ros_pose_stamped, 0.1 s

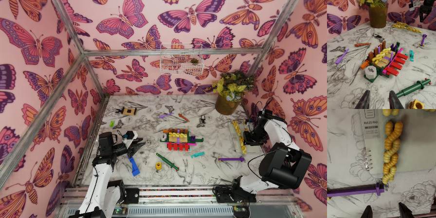R 238 -420 112, 1 -3 -100, -9 -100 3, 31. L 225 186 184, 48 -84 -27, -87 -50 0, 28. Camera -120 61 885, 63 1 -78, -1 -100 -2
right_pose: {position: {x: 0.2380, y: -0.4204, z: 0.1124}, orientation: {x: 0.999, y: -0.044, z: 0.007, w: 0.013}}
right_gripper: {position: 0.0313}
left_pose: {position: {x: 0.2247, y: 0.1861, z: 0.1839}, orientation: {x: 0.690, y: -0.400, z: 0.521, w: 0.304}}
left_gripper: {position: 0.0277}

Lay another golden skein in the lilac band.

right_pose: {position: {x: 0.2329, y: -0.4336, z: 0.1000}, orientation: {x: 0.996, y: -0.084, z: -0.001, w: 0.002}}
right_gripper: {position: 0.0308}
left_pose: {position: {x: 0.2246, y: 0.1861, z: 0.1839}, orientation: {x: 0.690, y: -0.400, z: 0.521, w: 0.304}}
left_gripper: {position: 0.0269}
